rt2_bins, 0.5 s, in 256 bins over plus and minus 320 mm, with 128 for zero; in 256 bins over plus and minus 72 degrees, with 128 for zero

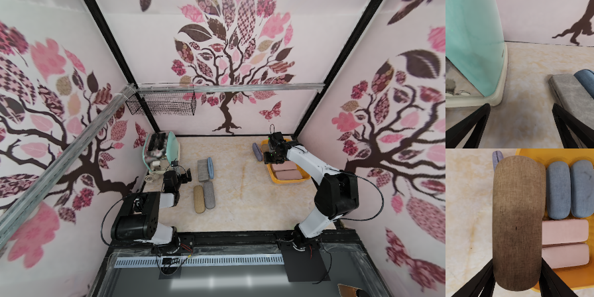R 400 -241 130, 37 -4 -93, -3 -100 3, 57. L 375 316 71, 90 1 -43, 3 -100 4, 94. Camera -57 60 801, 64 -1 -77, -2 -100 -1

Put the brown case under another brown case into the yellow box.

0 148 107 128 128 128 128 211 128 128 128 128 128 128 1
